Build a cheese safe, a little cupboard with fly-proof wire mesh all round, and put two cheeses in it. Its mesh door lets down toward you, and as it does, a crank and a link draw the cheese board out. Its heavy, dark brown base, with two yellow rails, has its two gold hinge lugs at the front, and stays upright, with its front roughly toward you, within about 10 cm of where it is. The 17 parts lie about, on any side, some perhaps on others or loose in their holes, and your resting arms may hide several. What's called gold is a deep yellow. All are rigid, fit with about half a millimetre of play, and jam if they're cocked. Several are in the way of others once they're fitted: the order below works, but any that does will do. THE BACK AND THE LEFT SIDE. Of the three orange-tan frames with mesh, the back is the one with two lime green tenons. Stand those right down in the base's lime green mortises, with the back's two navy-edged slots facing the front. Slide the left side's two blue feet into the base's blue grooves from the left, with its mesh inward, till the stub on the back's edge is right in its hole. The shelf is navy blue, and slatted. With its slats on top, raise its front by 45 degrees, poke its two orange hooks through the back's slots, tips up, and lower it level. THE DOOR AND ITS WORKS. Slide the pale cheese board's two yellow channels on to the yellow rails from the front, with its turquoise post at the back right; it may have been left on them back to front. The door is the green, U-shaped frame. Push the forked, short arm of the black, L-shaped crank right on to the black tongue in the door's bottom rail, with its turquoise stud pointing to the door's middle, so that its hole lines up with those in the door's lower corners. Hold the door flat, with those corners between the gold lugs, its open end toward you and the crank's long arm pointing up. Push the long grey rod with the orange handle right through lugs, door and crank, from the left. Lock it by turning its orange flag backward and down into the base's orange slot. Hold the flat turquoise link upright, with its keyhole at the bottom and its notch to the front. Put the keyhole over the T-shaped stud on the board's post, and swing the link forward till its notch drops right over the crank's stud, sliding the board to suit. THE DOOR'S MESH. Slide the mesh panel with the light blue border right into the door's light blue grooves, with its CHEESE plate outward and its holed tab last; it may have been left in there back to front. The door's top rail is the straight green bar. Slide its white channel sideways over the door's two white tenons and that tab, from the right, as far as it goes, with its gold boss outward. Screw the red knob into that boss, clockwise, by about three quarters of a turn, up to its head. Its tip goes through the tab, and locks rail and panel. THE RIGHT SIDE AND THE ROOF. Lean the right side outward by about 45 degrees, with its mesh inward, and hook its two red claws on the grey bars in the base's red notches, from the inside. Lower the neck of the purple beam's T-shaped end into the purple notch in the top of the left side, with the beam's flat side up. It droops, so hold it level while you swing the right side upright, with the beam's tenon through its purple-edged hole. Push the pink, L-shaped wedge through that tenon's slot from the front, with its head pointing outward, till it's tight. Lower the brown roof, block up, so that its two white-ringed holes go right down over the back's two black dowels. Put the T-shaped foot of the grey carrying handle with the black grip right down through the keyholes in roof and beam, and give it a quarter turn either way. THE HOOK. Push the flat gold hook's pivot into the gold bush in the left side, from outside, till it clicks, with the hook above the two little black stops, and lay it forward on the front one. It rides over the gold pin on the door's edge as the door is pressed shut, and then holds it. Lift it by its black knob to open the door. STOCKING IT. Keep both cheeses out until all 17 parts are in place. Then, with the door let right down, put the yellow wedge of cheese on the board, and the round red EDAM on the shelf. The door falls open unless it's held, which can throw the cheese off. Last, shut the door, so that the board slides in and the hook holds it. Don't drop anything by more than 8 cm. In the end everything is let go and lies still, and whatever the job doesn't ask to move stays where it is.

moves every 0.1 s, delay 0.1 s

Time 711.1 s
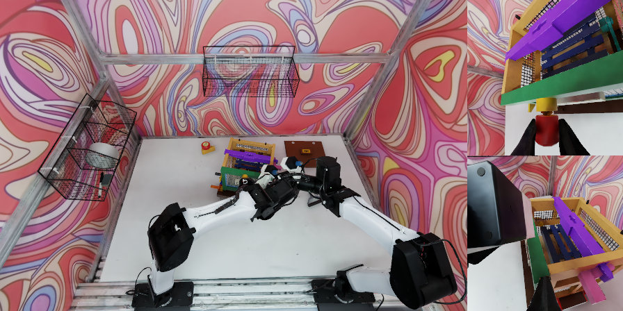C551 R535669364417532545545494589000 L508673361470548582570570484027

R496512493495498499500 L499501499500500500527
R496511493496498499500 L496506496497500503500
R496511493496498499500 L494509494495501504500
R496511493496498499500 L494509494495501504500
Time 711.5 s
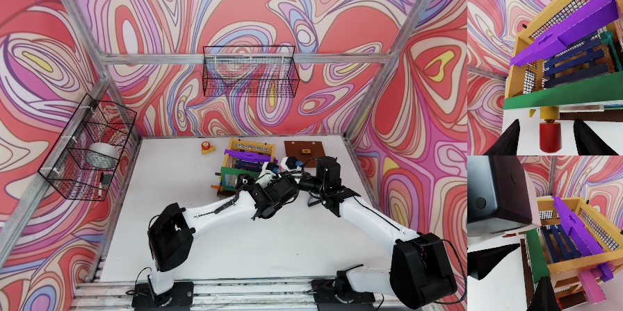C551 R535669364417532545545494589000 L509671362471546584572568488054

R496512494496498499500 L499499481496500500500
R496511494496498499500 L505489467497499496500
R496511493496498499500 L506486470501497488500
R496511493496498499500 L504486480504495480500
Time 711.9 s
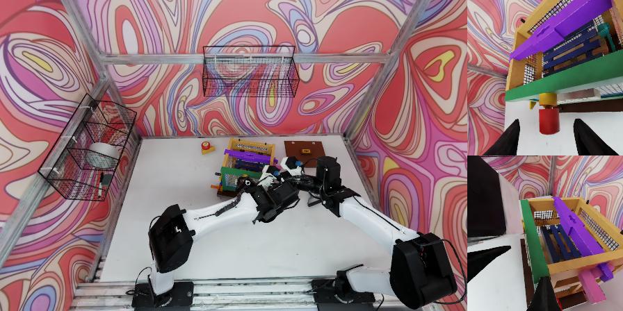C551 R535669364417532545545494589000 L510670357472547584572568486054

R496511494496498499500 L495493492505492477500
R496511493496498499500 L490492498506490474500
R496511494496498499500 L493491499506491471500
R496511494496498499500 L496492500506492470500
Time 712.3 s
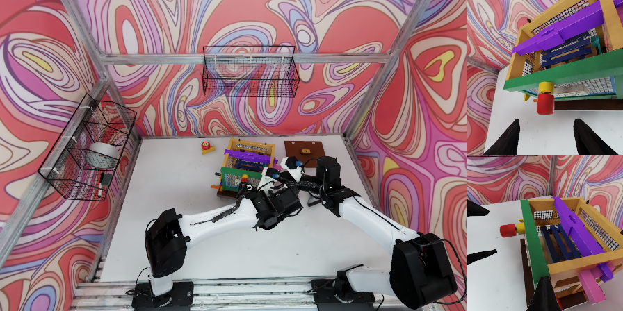C551 R535669364417532545545494589000 L510668353476547585585552495054

R496511493496498499500 L499494499506493470500
R496511493496498499500 L501494499506493469500
R496511494495498499500 L502495499506493469500
R496511494496498499500 L501494499506494468500
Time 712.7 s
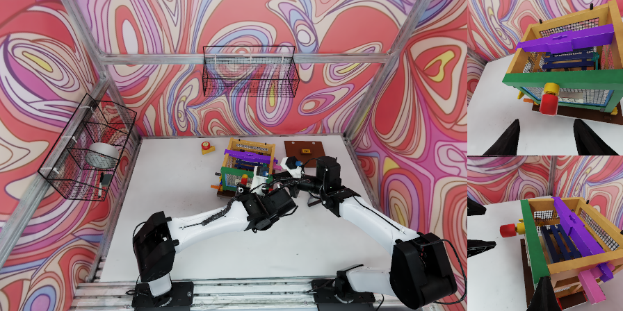C551 R535669364417532545545494589000 L509668353480546586594533504054

R496511494496498499500 L501494500506494468500
R496511493496498499500 L502494500506494468500
R496511493496498499500 L503493501506494468500
R496511494496498499500 L503494500506495468500
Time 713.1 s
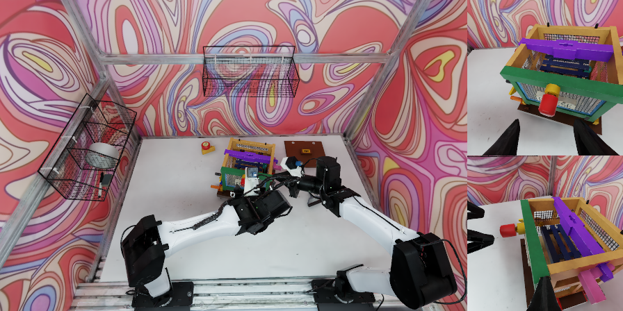C551 R535669364417532545545494589000 L509667353487544589599505512054

R496511493496498499500 L502494500505495468500
R496511494496498499500 L502493500505495468500
R496511494496498499500 L503493501505496467500
R496511494496498499500 L503495500505496468500
